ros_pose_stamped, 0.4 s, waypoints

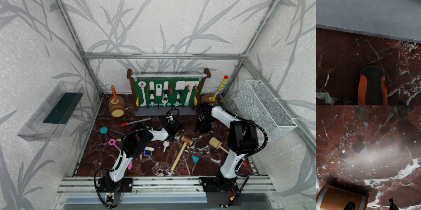R 311 -227 61, -12 23 -97, -34 -92 -17, 36. L 396 -54 29, 76 -15 -64, 3 -96 26, 51. Camera -116 67 883, 64 -1 -77, -1 -100 1
right_pose: {position: {x: 0.3106, y: -0.2272, z: 0.0615}, orientation: {x: -0.977, y: 0.166, z: 0.081, w: 0.102}}
right_gripper: {position: 0.0355}
left_pose: {position: {x: 0.3960, y: -0.0544, z: 0.0287}, orientation: {x: 0.902, y: 0.069, z: 0.411, w: 0.115}}
left_gripper: {position: 0.0511}

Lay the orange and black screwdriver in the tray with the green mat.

right_pose: {position: {x: 0.3100, y: -0.2271, z: 0.0613}, orientation: {x: -0.978, y: 0.165, z: 0.082, w: 0.099}}
right_gripper: {position: 0.0366}
left_pose: {position: {x: 0.3959, y: -0.0584, z: 0.0187}, orientation: {x: 0.906, y: 0.056, z: 0.401, w: 0.123}}
left_gripper: {position: 0.0440}
